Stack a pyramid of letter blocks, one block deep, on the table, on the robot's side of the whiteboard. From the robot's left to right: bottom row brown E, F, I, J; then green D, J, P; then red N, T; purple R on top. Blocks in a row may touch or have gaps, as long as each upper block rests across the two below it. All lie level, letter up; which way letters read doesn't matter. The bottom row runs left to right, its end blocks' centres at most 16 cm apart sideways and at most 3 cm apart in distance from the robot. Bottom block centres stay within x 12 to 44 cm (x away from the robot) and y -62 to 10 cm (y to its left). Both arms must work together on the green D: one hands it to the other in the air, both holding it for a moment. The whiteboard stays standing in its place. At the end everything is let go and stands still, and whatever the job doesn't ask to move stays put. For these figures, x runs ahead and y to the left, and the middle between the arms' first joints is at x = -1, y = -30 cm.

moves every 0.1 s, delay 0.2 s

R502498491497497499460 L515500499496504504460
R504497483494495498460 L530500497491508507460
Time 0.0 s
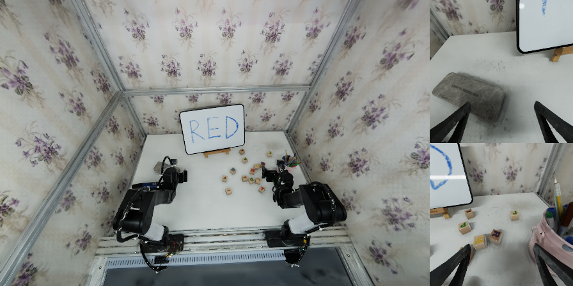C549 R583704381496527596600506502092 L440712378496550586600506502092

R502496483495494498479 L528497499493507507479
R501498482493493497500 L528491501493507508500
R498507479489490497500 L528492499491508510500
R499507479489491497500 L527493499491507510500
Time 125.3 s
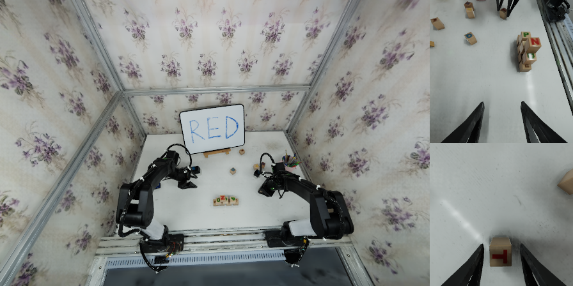C549 R567723353467591526564501577051 L474701350569572502504499400052

R501502498
hold
hold
hold
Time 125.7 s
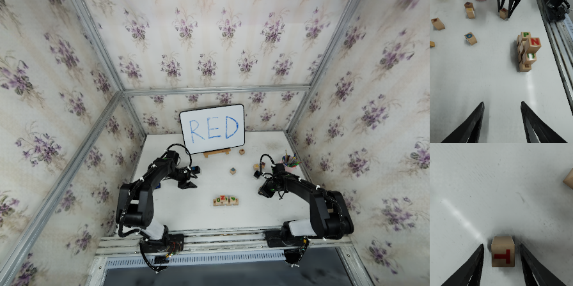C549 R567724352467591525564502577051 L474701350569572502504499400052

R500500500500501499460
R500500500500501499460
R500500500500501500468
R500500499500500500472
R500500499500500500472
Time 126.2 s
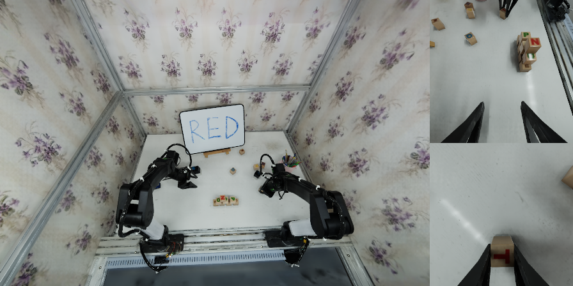C549 R567725352468591526565501576029 L474701350569572502504499400052

R500500499500500500472
R499486499
R497472498500499500490
R484458494499491499490
R470449492500483498490
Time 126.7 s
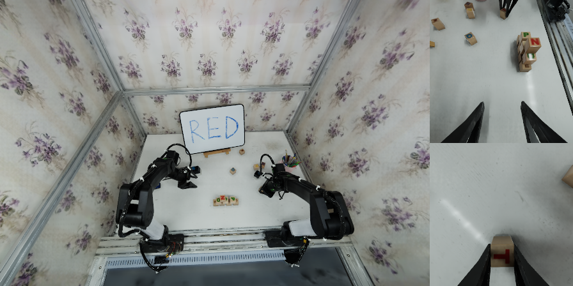C549 R567724351468591525565502576029 L474701350569572502504499400052

R462458486499480498490
R463470479497481498490
R469480479496484498490
R468481482497484498490
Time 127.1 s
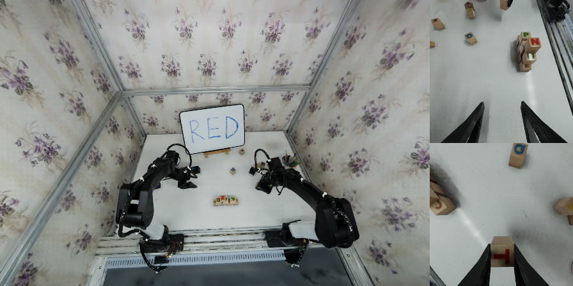C549 R557711350465591522552500585029 L474701350569572502504499400052

R464480485499484499490
R464481486499484499490
R464484486499485499490
R464485487499485500490
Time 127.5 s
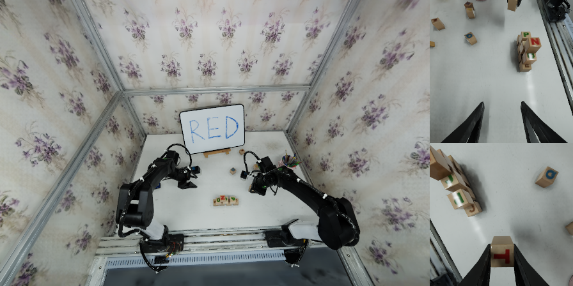C549 R546705344463592513535501594029 L474701350569572502504499400052

R464486488499486500490
R462487488499486501490
R461488488499485502490
R463490488499486502490
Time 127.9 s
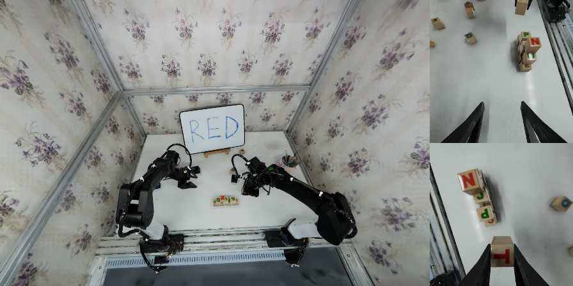C549 R534702339462592506518501598029 L474701351569572502504499400052

R474491492499490502490
R477496493499491503490
R478499493499492503490
R476500493499491503490
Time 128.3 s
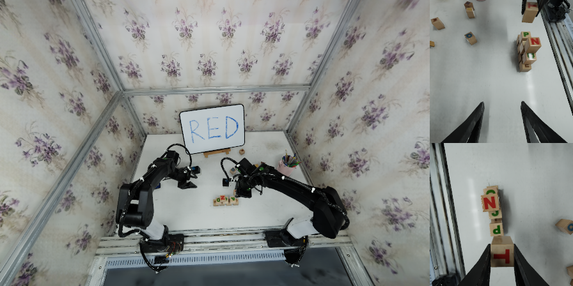C549 R525701335462593501506501600029 L474701350569572502504499400052

R476498495500492504490
R480495499501494505490
R483496501501495505490
R485498502501496505490
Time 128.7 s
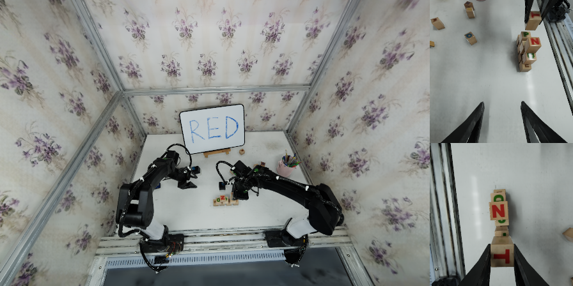C549 R521703333463593498500503600029 L474701350569572502504499400052

R486501501500497504490
R487503500500497504490
R489505499499497503490
R491505498499497503490
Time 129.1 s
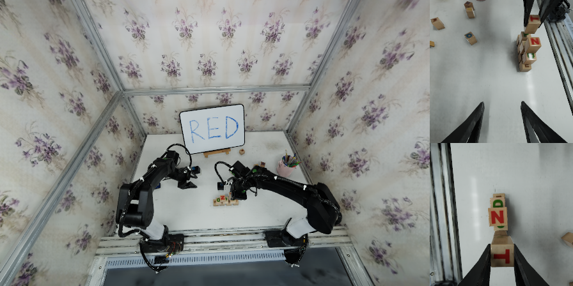C549 R519704333462592499499501600029 L474701350569572502504499400052

R492503497499497502490
R493501497499497502490
R493500497499497502490
R494500498498498502490
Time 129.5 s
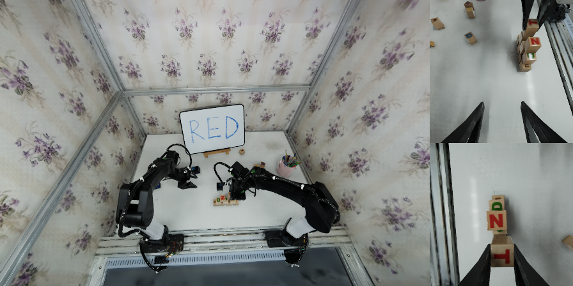C549 R518705334461592499498500600029 L474701350569572502504499400052

R495500497498498502490
R495499498499498502490
R496498498
R497498499
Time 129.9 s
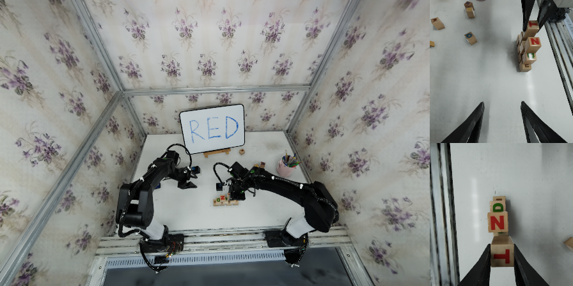C549 R517706333461592498497502600029 L474701350569572502504499400052

R498499500
hold
hold
hold
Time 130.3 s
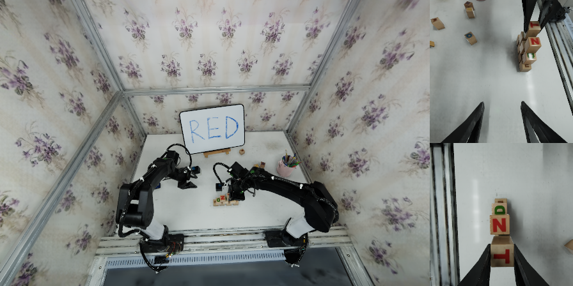C549 R516706333460591497496502600029 L474701350569572502504499400052

hold
R500502500
R500505500
R500508499
R501511499
R502510498
R502507499
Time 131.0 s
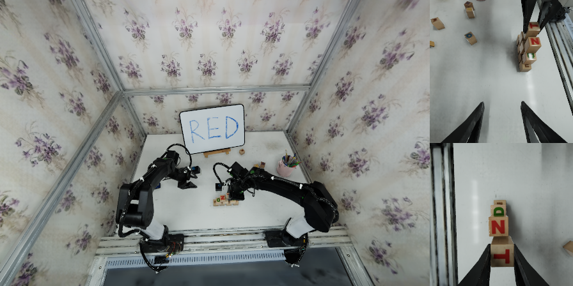C549 R515706333459591497496501600029 L474701350569572502504499400052

R502504499
R502504498
R503504498
R503504498
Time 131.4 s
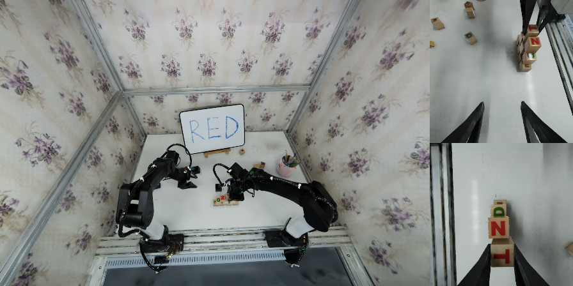C549 R515707333459591497496501600029 L474701350569572502504499400052

R503504498
R502502499
hold
hold
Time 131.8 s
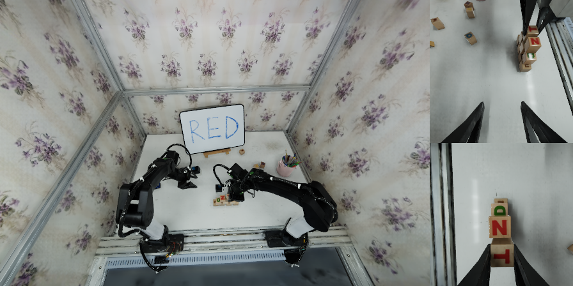C549 R516708333459591497496502600029 L474701350569572502504499400052

hold
R500500501500500500523
R500500501500500500523
R500500500500500500521
hold
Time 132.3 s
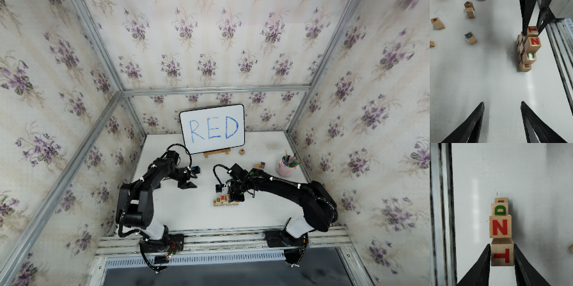C549 R516708333460591497496502600041 L474701350569572502504499400052

hold
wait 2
R500485500
R500470500
R510458511500503499500
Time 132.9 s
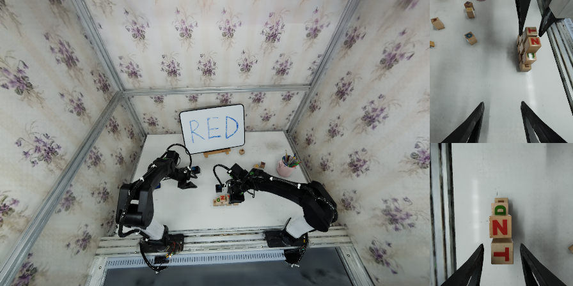C549 R516708332460591497496502600052 L474701350569572502504499400052

R521452522500505499500
R533467526499506497500
R540483526498506496500
R539495522497504495500
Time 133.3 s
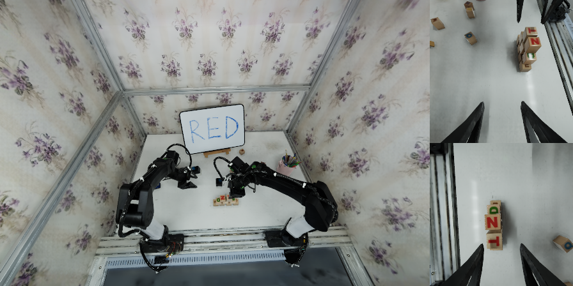C549 R518698338459591499500501600052 L474701350569572502504499400052

R526497512497501497500
R523499516498501498500
R524503520498502498500
R528505525498503498500
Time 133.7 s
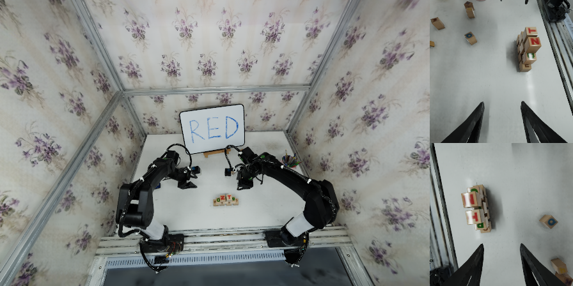C549 R529696347463593501508502600052 L474701350569572502504499400052

R522502520
R521501519500502498500
R523501522500502498500
R529503528499503498500
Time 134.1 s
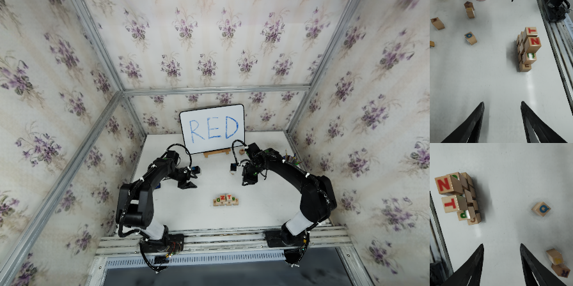C549 R537699354465594501513504599052 L474701350569572502504499400052

R524503522499503498500
R523503520499502498500
R525503521500502497500
R529504528500504497500
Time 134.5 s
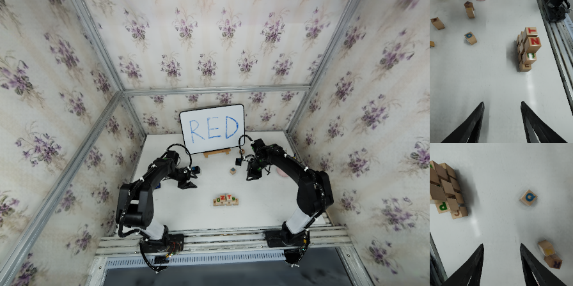C549 R544701363466594502519504598052 L474701350569572502504499400052

R525503521499503497500
R525504521499503497500
R527504522500503496500
R532506527499504496500
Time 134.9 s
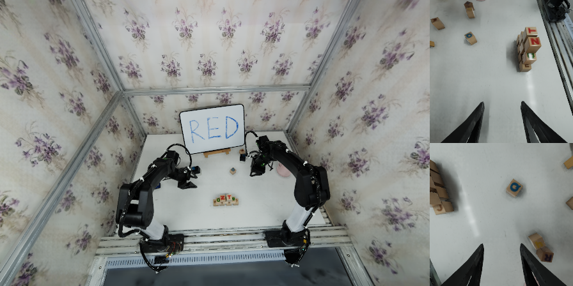C549 R551703371467594504523504597052 L474701350569572502504499400052

R527504520499504496500
R528505520499504496500
R528506520499504496500
R532508527499504495500
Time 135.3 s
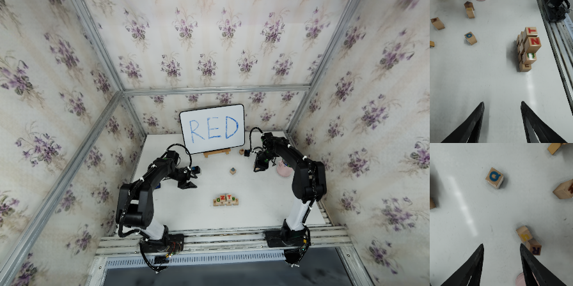C549 R559705379469595506529503596052 L474701350569572502504499400052

R527506519498503496500
R526507516498503496500
R522507512498503496500
R522508514498503496500
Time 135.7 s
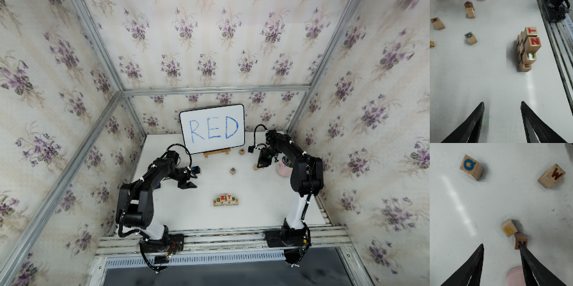C549 R566707387471595508534502594052 L474701350569572502504499400052

R520508513498503496500
R518506510498502497500
R515506506498502497500
R512506503498501497500
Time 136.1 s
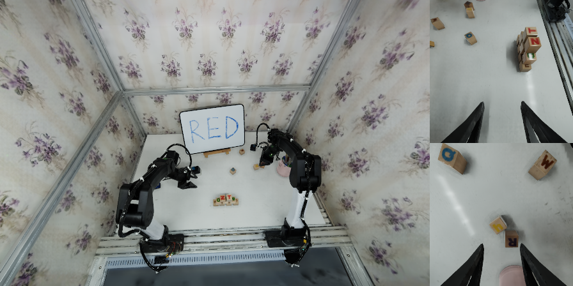C549 R571710392473596509537502593052 L474701350569572502504499400052

R510507502498501497500
R510508504499501498500
R511507505499502498500
R511508505499502498500
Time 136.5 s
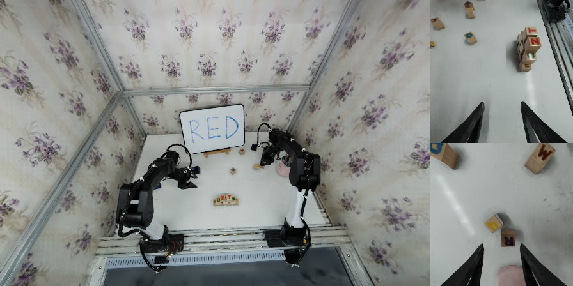C549 R573712393474596508538503593052 L474701350569572502504499400052

R510506505499502498500
R508504504
R507501503
R506500502
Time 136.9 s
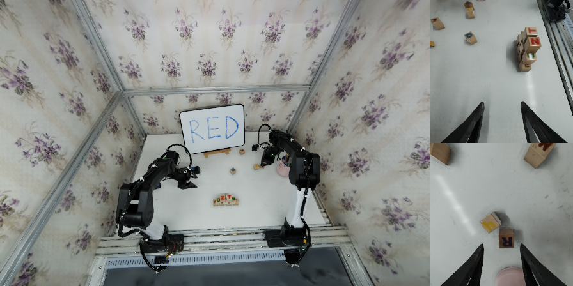C549 R574714394474596507539503592052 L474701350569572502504499400052

R506500502
R506500502
R505500501
R504501500
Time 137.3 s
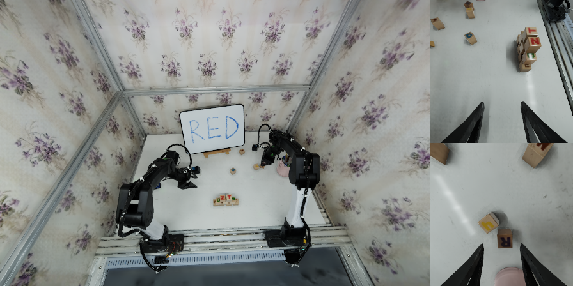C549 R575714395474596508539503592052 L474701350569572502504499400052

R502501499
R500501498
R500500498
hold
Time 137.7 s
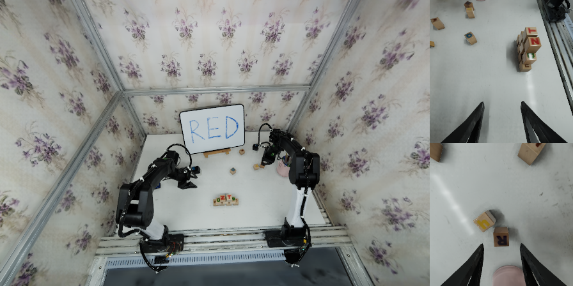C549 R576714396476597509540502592052 L474701350569572502504499400052

hold
hold
hold
hold
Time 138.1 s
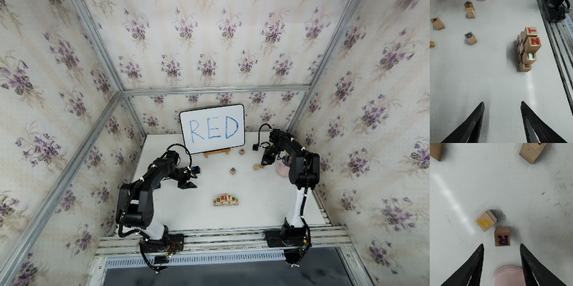C549 R576715395476597508540502592052 L474701350569572502504499400052

R500508500501498500500
R501515500
R501520499500497500500
R501520498500497500500
R501518499
R500516499
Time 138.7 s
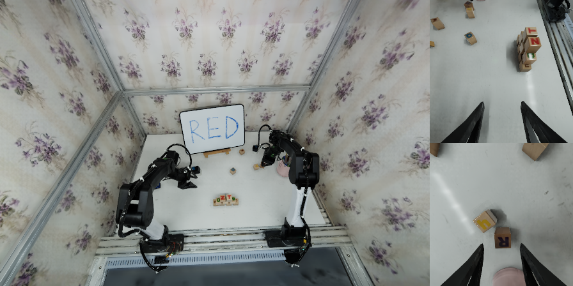C549 R576717395476597507539503592052 L474701350569572502504499400052

R500515500
R500515499
R500515498
R500515498
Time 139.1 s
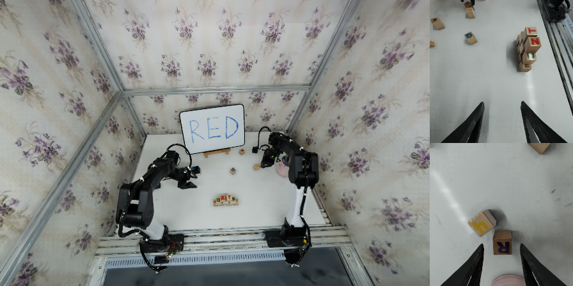C549 R577721395476597507538502593052 L474701350569572502504499400052

R500513498
R499510498
R499507498
R499506498
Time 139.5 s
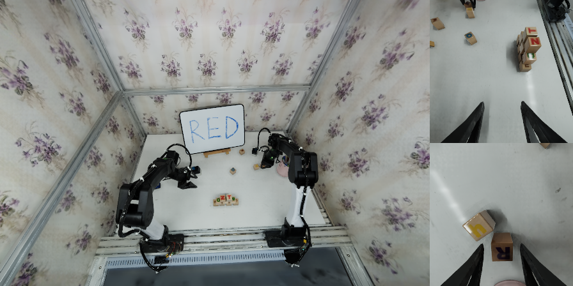C549 R577723395476597508538502593052 L474701350569572502504499400052

R499506497
R499506497
R499505497
R500503498
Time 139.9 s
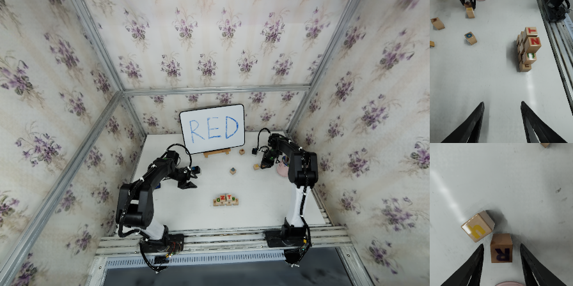C549 R577724395476597508538502593052 L474701350569572502504499400052

hold
hold
hold
hold
